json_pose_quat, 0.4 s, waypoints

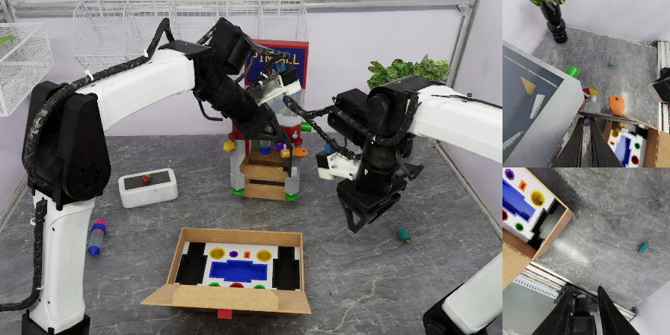R 187 -190 165, 7 5 -100, 57 -82 0, 36. L 360 -53 240, 21 -66 -72, -95 -30 0, 7. Camera -357 22 678, 81 -3 -58, -4 -100 0
{"right": {"position": [0.187, -0.190, 0.165], "rotation": [0.014, -0.954, -0.298, -0.043], "gripper": 0.036}, "left": {"position": [0.360, -0.053, 0.240], "rotation": [0.223, 0.748, -0.548, 0.301], "gripper": 0.007}}

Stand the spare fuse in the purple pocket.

{"right": {"position": [0.186, -0.190, 0.165], "rotation": [0.014, -0.954, -0.297, -0.043]}, "left": {"position": [0.350, -0.028, 0.269], "rotation": [0.221, 0.750, -0.542, 0.307], "gripper": 0.000}}
